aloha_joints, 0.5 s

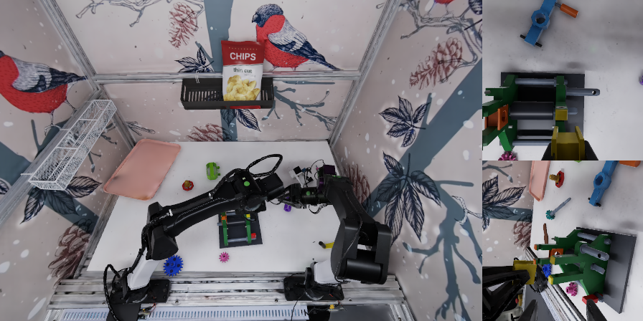R joints -11 83 57 -58 -63 -8, 271 -200 187, 20 87 -44, 14 -47 -87, 33. L joints -66 125 128 -83 -22 -70, 241 -83 193, 40 0 -91, 11 -99 4, 20. Camera -127 -58 881, 64 0 -77, -1 -100 -1
[-1.146, 2.178, 2.241, -1.447, -0.377, -1.228, 0.21, -0.187, 1.453, 0.990, -1.008, -1.099, -0.139, 0.34]

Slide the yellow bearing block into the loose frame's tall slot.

[-1.102, 2.230, 2.269, -1.488, -0.237, -1.169, 0.00, -0.187, 1.476, 0.991, -1.009, -1.179, -0.177, 0.35]
